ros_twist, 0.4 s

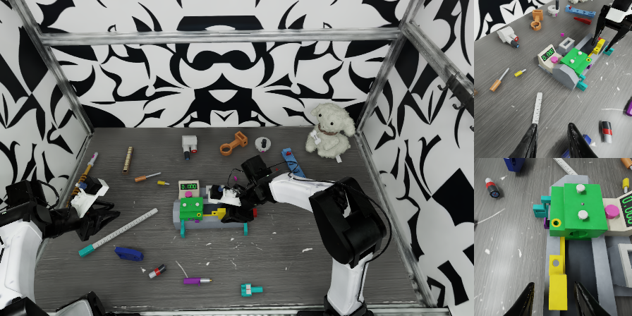R 300 -13 77, -3 70 -72, 100 4 0, 40. L 248 283 194, 55 -61 -57, -75 -66 -1, 28. Camera -130 -47 861, 64 -1 -77, -1 -100 0

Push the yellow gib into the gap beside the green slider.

right_twist: {linear: {x: 0.000, y: 0.000, z: 0.002}, angular: {x: 0.00, y: 0.00, z: 0.00}}
right_gripper: {position: 0.039}
left_twist: {linear: {x: 0.000, y: 0.000, z: -0.001}, angular: {x: 0.00, y: 0.00, z: 0.00}}
left_gripper: {position: 0.028}
